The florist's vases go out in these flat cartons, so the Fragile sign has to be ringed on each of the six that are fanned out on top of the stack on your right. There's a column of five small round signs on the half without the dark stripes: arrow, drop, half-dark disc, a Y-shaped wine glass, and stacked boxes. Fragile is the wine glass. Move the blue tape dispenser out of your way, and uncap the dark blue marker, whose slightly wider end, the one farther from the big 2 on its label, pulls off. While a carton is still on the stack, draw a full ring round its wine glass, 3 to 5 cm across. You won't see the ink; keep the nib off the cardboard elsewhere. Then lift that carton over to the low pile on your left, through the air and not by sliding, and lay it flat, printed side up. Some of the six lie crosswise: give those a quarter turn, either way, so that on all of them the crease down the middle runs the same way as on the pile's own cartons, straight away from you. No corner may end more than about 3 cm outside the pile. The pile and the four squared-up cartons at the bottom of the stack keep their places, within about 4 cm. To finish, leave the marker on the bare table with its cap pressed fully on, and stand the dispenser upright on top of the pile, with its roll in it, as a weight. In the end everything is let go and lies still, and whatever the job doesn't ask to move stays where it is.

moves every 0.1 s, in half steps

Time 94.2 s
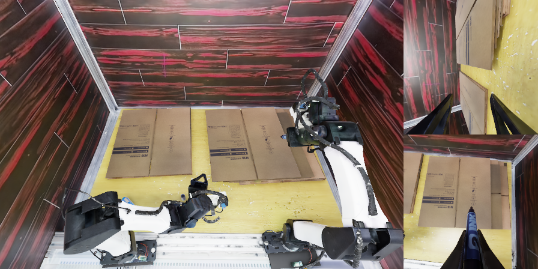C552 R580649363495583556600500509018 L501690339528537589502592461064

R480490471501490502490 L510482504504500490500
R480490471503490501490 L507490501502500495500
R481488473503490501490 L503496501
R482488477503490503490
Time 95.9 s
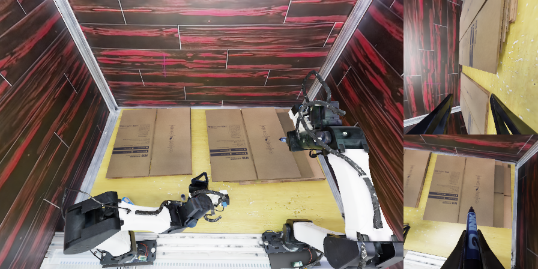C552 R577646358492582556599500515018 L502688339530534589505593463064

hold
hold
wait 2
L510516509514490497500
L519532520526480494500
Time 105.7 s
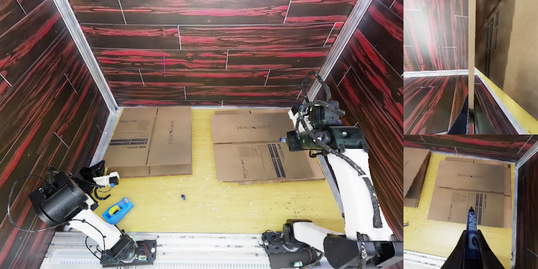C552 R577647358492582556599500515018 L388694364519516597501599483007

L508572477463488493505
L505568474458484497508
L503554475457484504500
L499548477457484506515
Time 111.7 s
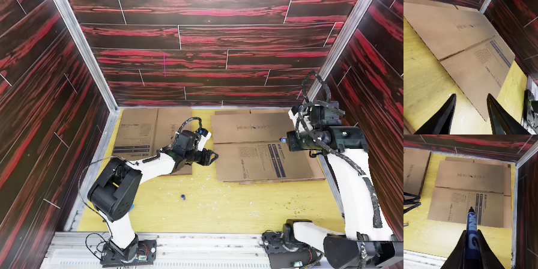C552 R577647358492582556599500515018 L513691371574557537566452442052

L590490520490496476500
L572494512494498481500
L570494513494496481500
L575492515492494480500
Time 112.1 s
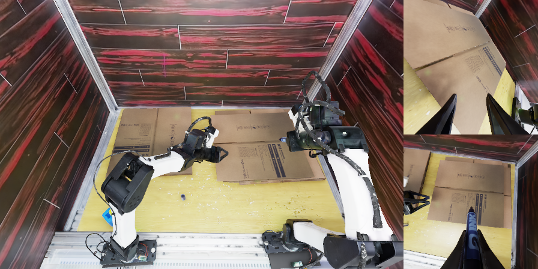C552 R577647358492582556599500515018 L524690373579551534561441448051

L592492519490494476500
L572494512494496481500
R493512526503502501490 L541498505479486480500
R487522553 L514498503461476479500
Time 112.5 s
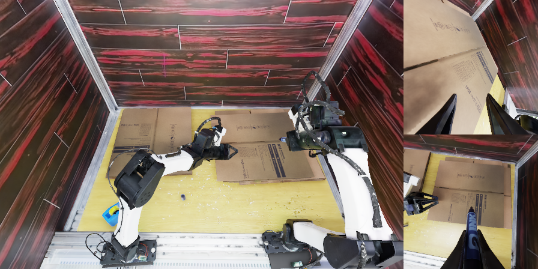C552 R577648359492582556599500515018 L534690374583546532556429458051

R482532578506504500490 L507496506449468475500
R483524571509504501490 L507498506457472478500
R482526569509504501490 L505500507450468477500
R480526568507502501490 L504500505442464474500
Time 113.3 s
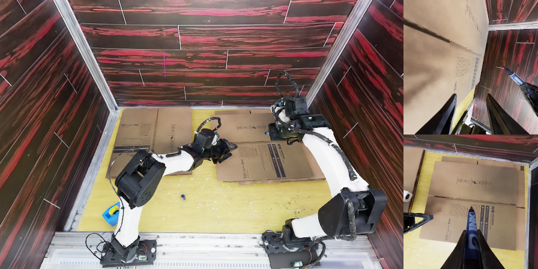C552 R570663380491585553599501515018 L535690375584544532540410517051

R472544576 L501550502
R473538578502500499490 L498554501503496503500
R471530578 L497558499506498504500
R470528581504500500490 L494558496505498507500
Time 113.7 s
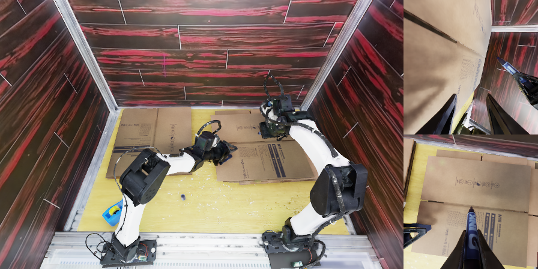C552 R566674389492587548599501516018 L535695375584543532539410519051

R469528579504500500490 L493554494506498509500
R472526576502500499490 L493548494506498509500
R479514556 L493540494506498509500
R482510546 L491540495504498509500
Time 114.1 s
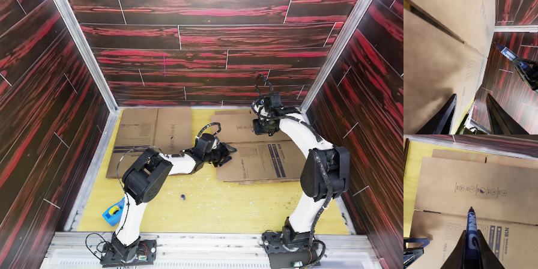C552 R563681398492589546599501517018 L535698375584544532539410520051

R484506541504500500490 L491540493504498509500
R483506543 L491540493504498509500
R481508540 L490540491504498509500
R483506533503498501490 L490540491504498509500
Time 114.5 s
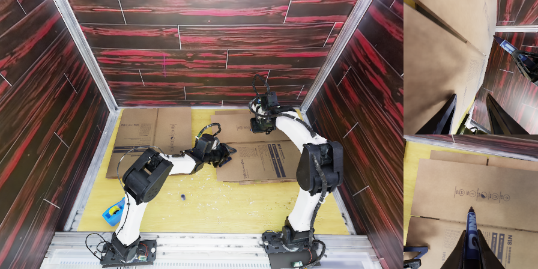C552 R562684403492589545599501517018 L535699375584544532539410521051

R485500527 L491538493504498509500
R485498527 L491536493504498509500
R486500525 L491536493504498509500
R486502525502500499490 L491536493504498509500
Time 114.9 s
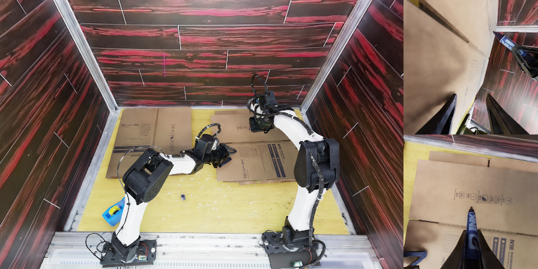C552 R561686405492589545599501517018 L535699375584544532539411521051

R486502525 L491538493504498511500
R487498520 L491538493504498511500
R490496513 L491534495504498509500
R491494510 L491534493502500510500
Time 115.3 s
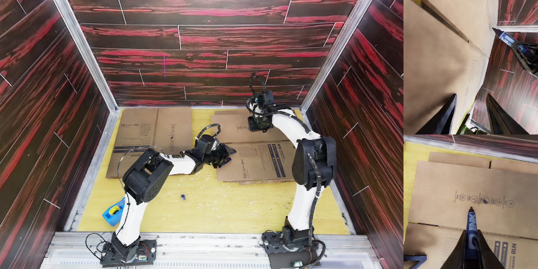C552 R560687407492589545599501517018 L535699374584544532539410521051

R493494509 L493534492502500510500
R493494509 L493534494502498510500
R493494509 L491532495500498511500
R492494507 L491532495497498510500
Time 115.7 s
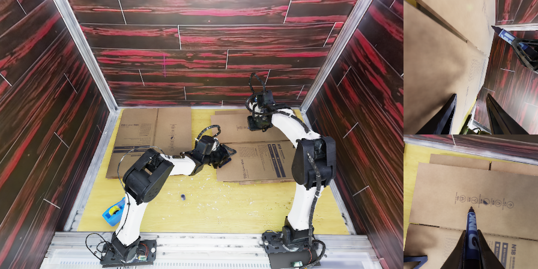C552 R560686408492589546599500517018 L535700374584543533540410517050

R495498504 L491530495495498509500
L491530495493498509500
L491530495492498507500
L491528495492498507500
L491528495492498507500
L491528495492498507500
L491528495492498507500
L491528495492498507500
L491528495492498507500
L491528495492498507500
L491528495492498507500
L491528495492498507500
R504510500497500499490 L491528495492498507500
R509520501496500500490 L491530495492498507500
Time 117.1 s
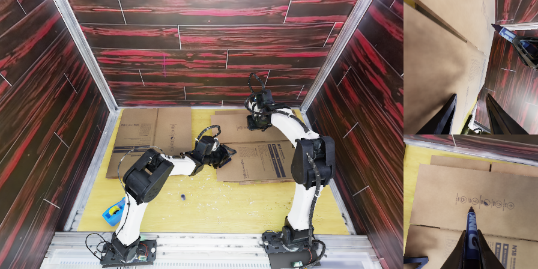C552 R559686408492589546599500517018 L535700374584543533540410516050

R514528499493502499490 L491530495492498507500
R522530496491504499490 L491530495492498507500
R526526496493506499490 L491530495492498507500
R535522497493508499490 L491530495492498507500
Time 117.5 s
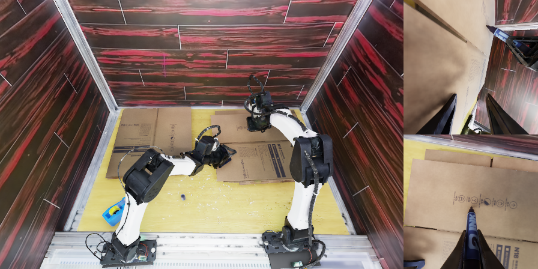C552 R560689408493590543599500516018 L535700374584543533540410516050

R538518504496508500490 L491530495492498507500
R539516510497508499490 L490530496492498507500
R531514518498506501490 L491530495492498507500
R527514524500506500490 L491530495490498508500
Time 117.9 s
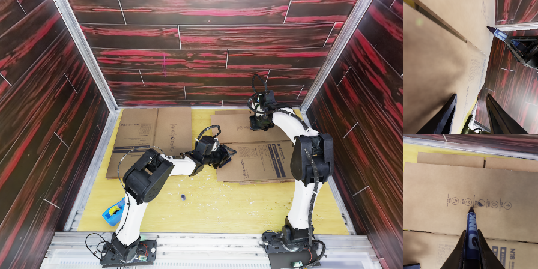C552 R564690411493590544599501513018 L535700374584543533540410516050

R517514526 L491530495490498508500
R506514526499502498490 L491530495490498508500
R496514523499500498490 L491530495490498508500
R490514517499498498490 L491530495492498507500
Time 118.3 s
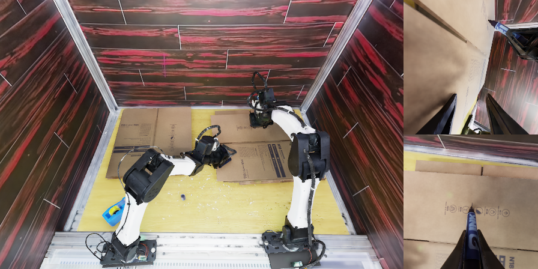C552 R564690416494589546599501512018 L535700374584543533540410516050

R484514509497496499490 L491530495492498507500
R474514504497494499490 L491530495490498508500
R465514494497492499490 L491530495490498508500
R462512487496490500490 L491530495490498508500
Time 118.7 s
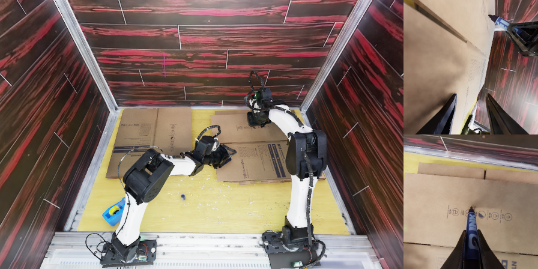C552 R561690417494588546599499514018 L535700374584543533540410516050

R466512479496490500490 L491530495490498508500
R472510472494492500490 L491530495490498508500
R482510466494494500490 L491530495490498508500
R487508458492494501490 L490530496490498508500
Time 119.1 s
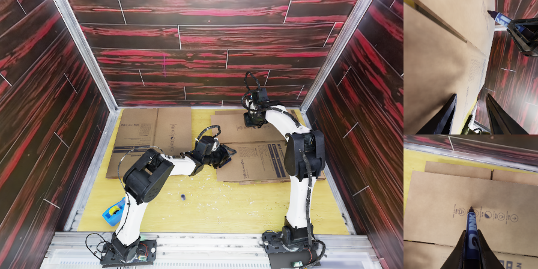C552 R558690416493588547599499517018 L535700374584543533540410516050

R493508449492494501490 L491530495490498508500
R498506441489496500490 L491530495490498508500
R509506441487498501490 L491530495490498508500
R517506446487500501490 L491530495490498508500
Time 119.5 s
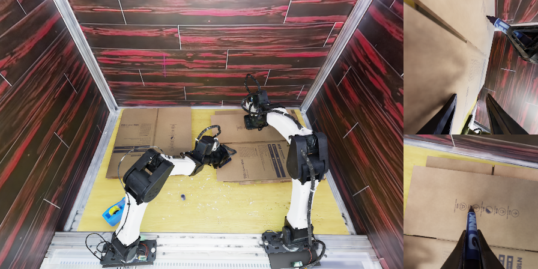C552 R558690413493588546598499517018 L535700374584543533540410516050

R526506453489502500490 L491530495490498508500
R535506458489504500490 L491530495490498508500
R539506469490506502490 L491530495490498508500
R545506478492508501490 L491530495490498508500
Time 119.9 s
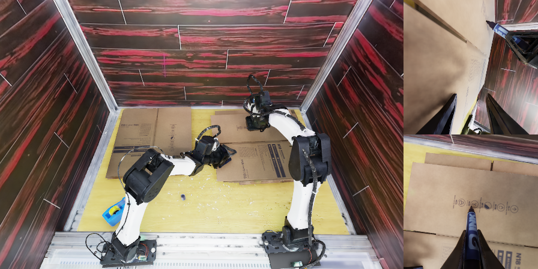C552 R560690411492589545599500516018 L535700374584543533540410516050

R544506487492510501490 L491530495490498508500
R543506496493508499490 L491530495490498508500
R535496506497508499490 L491530495490498508500
R524488518502506499490 L491530495490498508500
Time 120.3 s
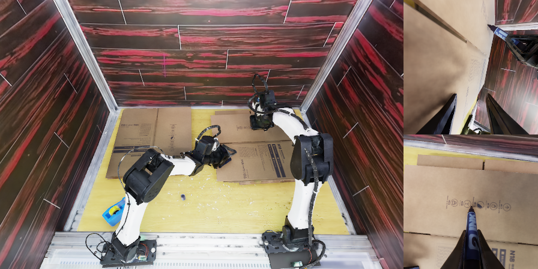C552 R564689412493589545599501513018 L535700374584543533540410516050

R516474517506504500490 L492500497494498507500
R511462511509502501490 L496468500497498503500
R515434494506502500490 L481448507498498501500
R518404480 L467430515501500497500
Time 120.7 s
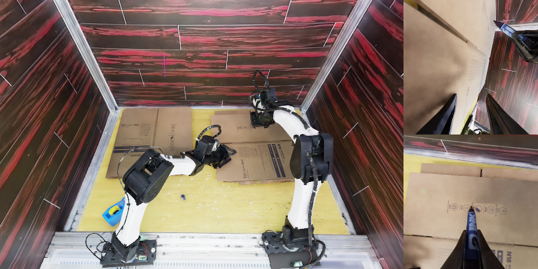C552 R564685414493588547599501512018 L534700374583545533542411517050

R525396460 L442430523503502492506
R533404437506500500490 L425430532506504489506
R537422421 L412430539509504486500
R539442413 L412430539510506483505
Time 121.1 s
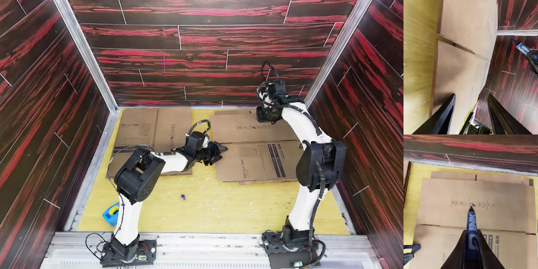C552 R568671408494586551599500511018 L523699378582546533542411520056

R538458412500498500490 L417430535512508482505
R535466409 L418430533514508481500
R525476432 L444430522513508484500
R521470434503494501490 L447424523517510483505
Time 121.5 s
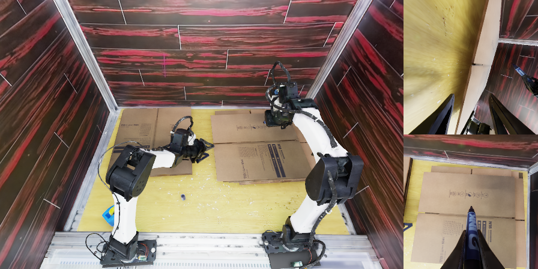C552 R573665397495586552599500510018 L508702383581547534541412525060

R523472428503494501490 L453404527523514478505
R528470413 L444400531526516474500
R521470434 L458402525525514477500
R520470432503494501490 L481406516525514481500
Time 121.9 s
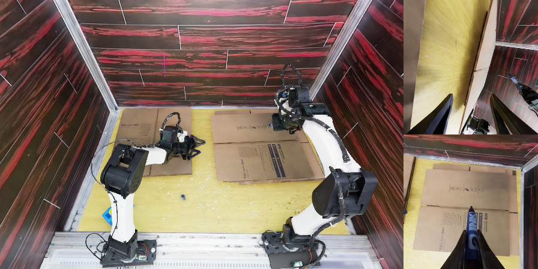C552 R577660388495584554599499511018 L498701388583544534538411524064

R522476425501494502490 L508410503523516482500
R527478412 L519410499524516484500
R528466407501494502490 L519408503524514484500
R523466407503494501490 L517410504524512484500
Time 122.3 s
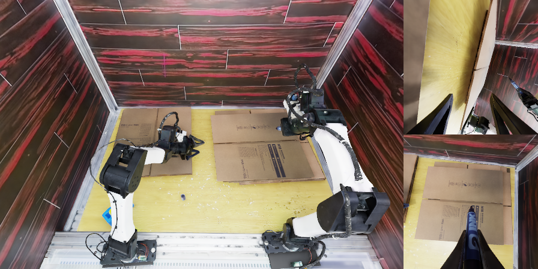C552 R582654378495583555599499511018 L498700387584543532538410523064

R520474410501492502490 L516412507522510485500
R513490430497492503490 L513420510521508487500
R509494441497492503490 L509440512518504491500
R504500447495492504490 L504468509510502494500
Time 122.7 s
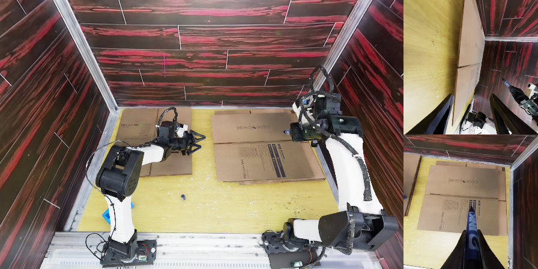C552 R585650369494582556599499512018 L500690388588535532533406512064

R504498447497494503490 L500494504
R504494451499494503490 L499506503
R502496456499494503490 L497508503
R500500463499494503490 L497508503
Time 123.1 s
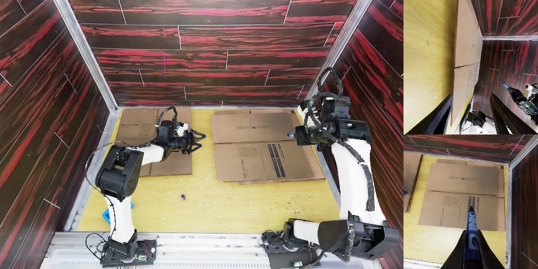C552 R587648364494582557599499512018 L500689388589534532532406511064

R499500466499494503490 L497508503
R498500468499494503490 L499508503
R497498467 L499508503
R498498468 L498508501
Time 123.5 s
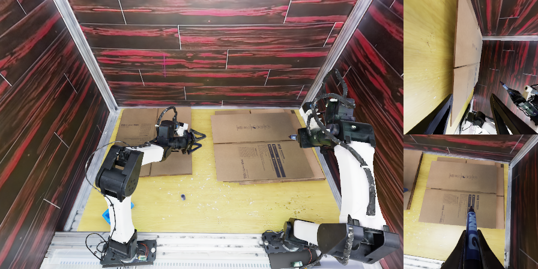C552 R588648361493583556599499513018 L500688388589534532532406511064

R497498475 L498510501
R494498481 L498510501
R494500485 L500510500
R495498487 L500508500
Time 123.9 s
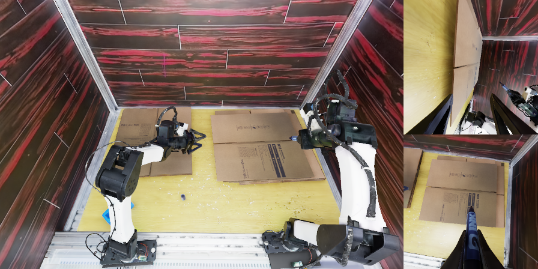C552 R588648360493583555599499513018 L500688388589533532532406511064

R495498487 L500508500
R495498487 L498508501
R496500489 L498508501
R496504491 L498508501
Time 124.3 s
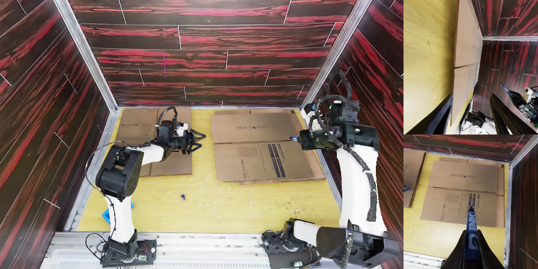C552 R588646359492582557599500514018 L500689388589534532532406511064

R498508494 L500506500
R499506498
hold
hold
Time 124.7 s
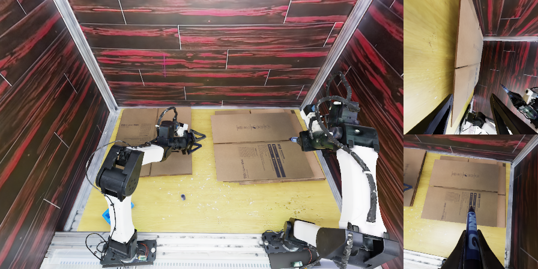C552 R587647358491582556599500515018 L500689388588534532532406512064

hold
L510528509504498509500
L523554519509498516500
L531570524513500521500
L542576520511504522500
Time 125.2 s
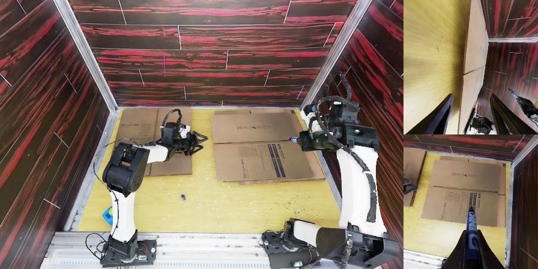C552 R587647358491582556599500515018 L503698391586540533538408511064

L545572516512506519500
L538552515510504515500
L536534499508506510500
L538518487507508506500
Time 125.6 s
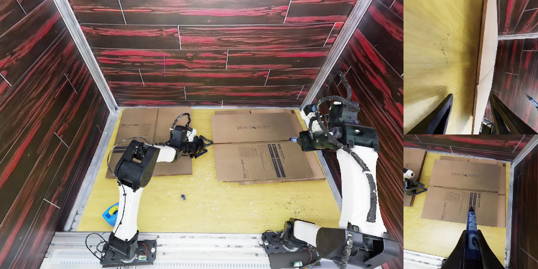C552 R587647358491582556599500515018 L509707392583545532545411509064

L543504478505512502500
L545500473504512500500
L545498471504512500500
L542498470503512501500
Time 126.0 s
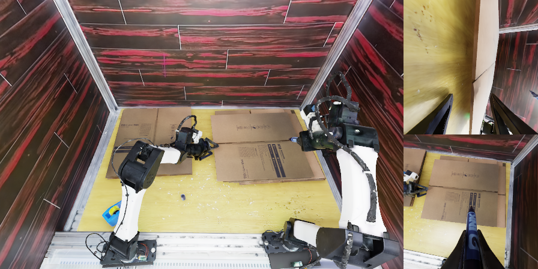C552 R587647358491582556599500515018 L515708388585545528545411505064

L535502473503510501500
L527504476501510502500
L521474487503506497500
L517444495506506493500
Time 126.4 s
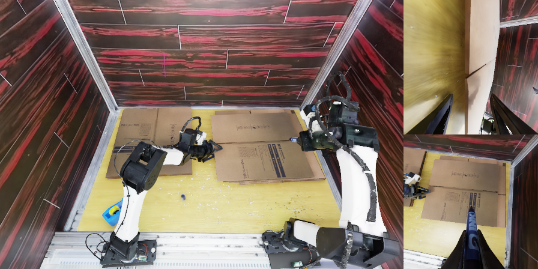C552 R587647358491582556599501515018 L519708385586545525546411504064

L511426500510506477480
L509412501514506460480
L499406496515506445470
L491412488514508438479
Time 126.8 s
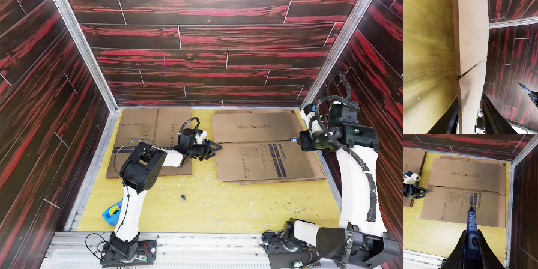C552 R587647358491582556599501515018 L520701385592531525532405502030

L482432492511506442472
L479454491509506447482
L485486489503506469485
L488504487497504486493
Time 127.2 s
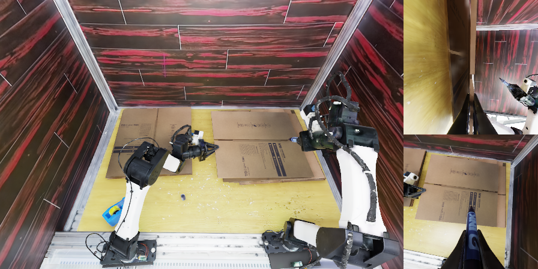C552 R587647358491582556599501515018 L518698385596511526511401501006

L486462491496498495495
L480428493497494499495
L446406483497476499495
L416388478501460497495
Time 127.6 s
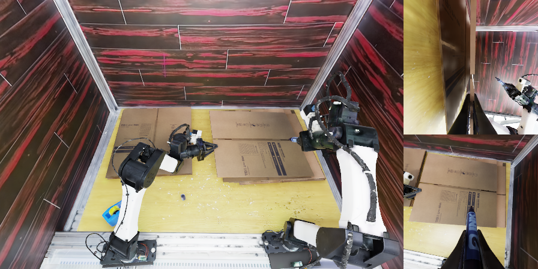C552 R587647358491582556599501515018 L515692382595512529511401505005

L402402470506452498495
L406414475509452496495
L416424473511456496495
L423432464509458496495
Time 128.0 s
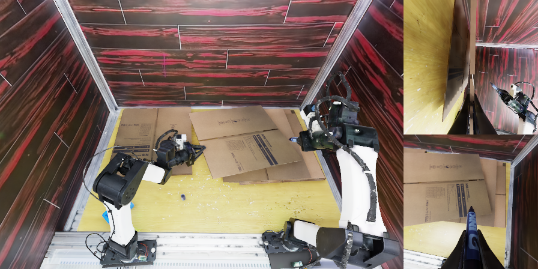C552 R587647358491582556599501515018 L501686375585517549513401511005

L425432457512460497495
L425434452512460497495
L429438451512460497495
L430448448510458498495
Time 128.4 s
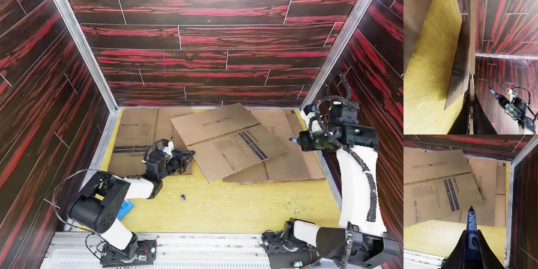C552 R587647358491583556599500515018 L489682367574519565513402514005

L432456448508458499495
L432460443509458501495
L428462445509456501495
L435468455509458501495
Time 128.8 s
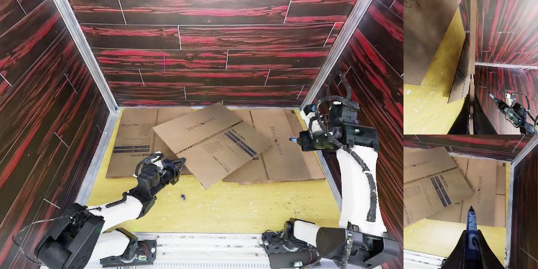C552 R587647358491582556599500515018 L479679356560521578514402516005

L428468460508452499495
L422472460508448499495
L434476468508456499495
L429472479511452496495
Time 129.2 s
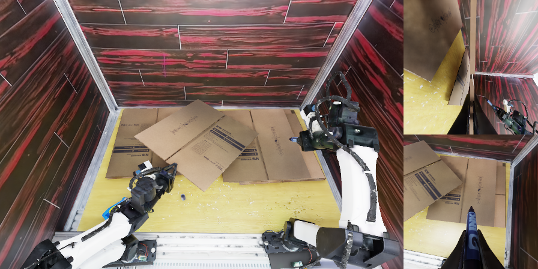C552 R587647358491582556599500515018 L471675349543519588512402516005

L426472487512446493495
L422470494512442491495
L421460508514440488495
L425464532513440488495
